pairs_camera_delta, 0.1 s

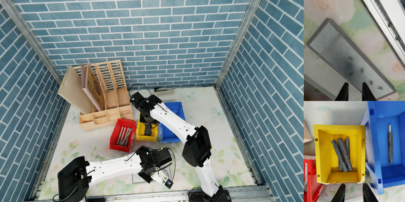R -1 109 845, 9 34 94, 99 5 -11, 24. L 1 363 761, 10 59 80, -58 69 -43, 18. Camera 888, -2 -62 -79

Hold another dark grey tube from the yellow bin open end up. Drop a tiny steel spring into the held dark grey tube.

R: position x=-15 y=+17 z=+16 rotation rx=-1.0 ry=-0.9 rz=+1.9 grip=-1 | L: position x=-3 y=+5 z=+2 rotation rx=-1.2 ry=-1.9 rz=+2.3 grip=+1
